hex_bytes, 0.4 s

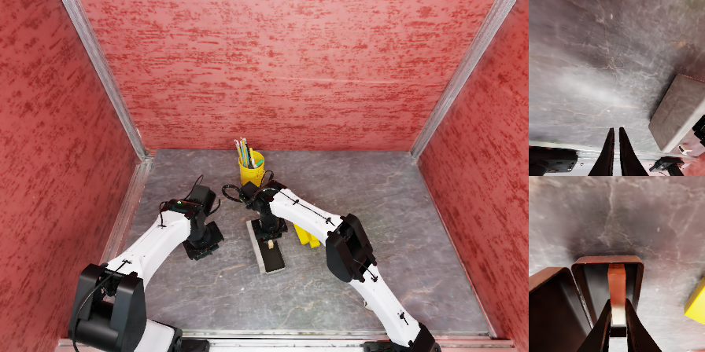R 26 860 432, 3 100 -3, 96 -2 29, 14. L -145 790 359, 15 99 8, 85 -17 50, 5. Camera 888, 1 78 63, 100 -1 0

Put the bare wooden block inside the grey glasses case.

8038007FF80080A7FEB18800800800800800800F61
